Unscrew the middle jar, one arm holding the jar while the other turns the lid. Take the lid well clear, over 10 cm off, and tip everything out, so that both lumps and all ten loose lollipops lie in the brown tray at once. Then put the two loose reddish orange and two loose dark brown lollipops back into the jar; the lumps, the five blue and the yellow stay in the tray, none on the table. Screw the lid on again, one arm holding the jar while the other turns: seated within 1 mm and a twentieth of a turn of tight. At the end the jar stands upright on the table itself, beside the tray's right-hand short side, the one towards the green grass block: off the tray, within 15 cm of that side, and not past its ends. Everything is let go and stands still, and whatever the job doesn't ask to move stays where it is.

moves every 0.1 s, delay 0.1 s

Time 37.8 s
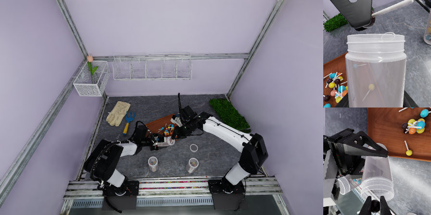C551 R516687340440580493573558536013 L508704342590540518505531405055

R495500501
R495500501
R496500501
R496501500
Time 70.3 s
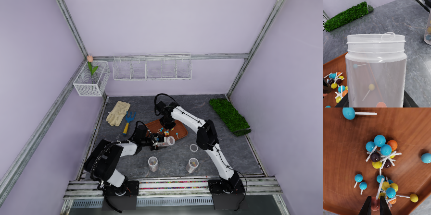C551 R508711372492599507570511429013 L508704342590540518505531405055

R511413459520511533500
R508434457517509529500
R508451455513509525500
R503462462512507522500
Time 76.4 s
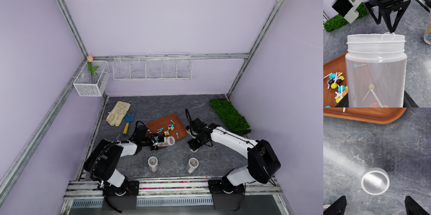C551 R556712341491599514584500555079 L508704342590540518505531405055

R500500498
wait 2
R500505499497500499500
R499510500496500498500
R498520500493500496500
R497525501491500495500
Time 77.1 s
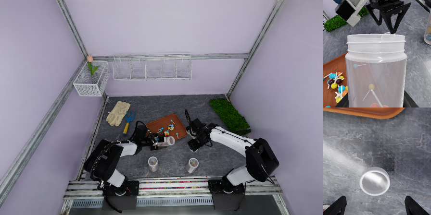C551 R556714340494599510584500555079 L508704342590540518505531405055

R496523503492500495500
R494517505494500497500
R493508508498500499500
R492503509500500501500
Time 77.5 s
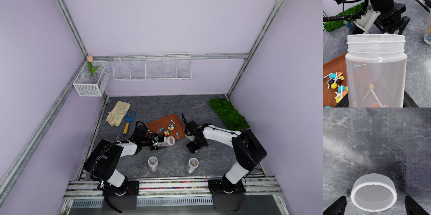C551 R557723338502600498584500555079 L508704342590540518505531405055

R492499509
R493499507
R494499506
R494499506
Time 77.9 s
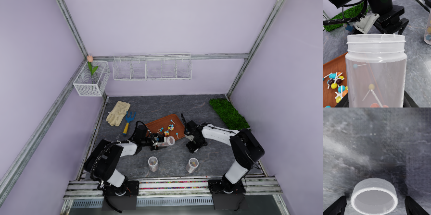C551 R557724339502600497584500555079 L508704342590540518505531405055

R494499506
R495499506
R496499505
R498499503
hold
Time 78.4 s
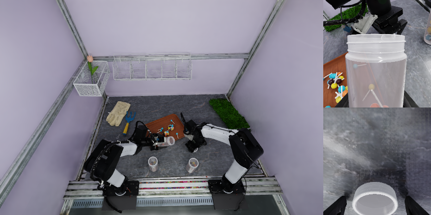C551 R556724340501600498584500555079 L508704342590540518505531405055

hold
hold
hold
hold
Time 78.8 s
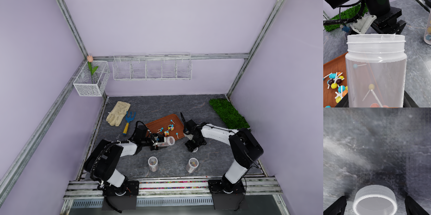C551 R555724341500600499584500555079 L508704342590540518505531405055

hold
R502499498
R503499496
R503499496500500499462
R502499496500500499462
R502499496499500499480
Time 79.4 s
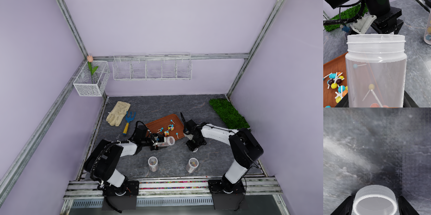C551 R555724341500600499584500555061 L508704342590540518505531405055

R503500496499500499487
R503499496499500500487
R503499496499500499487
R505495492497500498490
R508490487495499497490
R507479488496498498490
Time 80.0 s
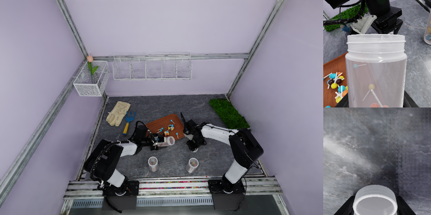C551 R556724340501600498584500555055 L508704342590540518505531405055

R503469492498496499490
R491458503506489505490
R481453509511482509490
R466453510518470514490
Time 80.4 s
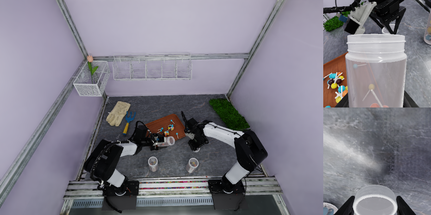C551 R556716339500600498582501558055 L508704342590540518505531405055

R454453511524460518490
R445453507528453522490
R440451506531449525490
R443455501530451524490
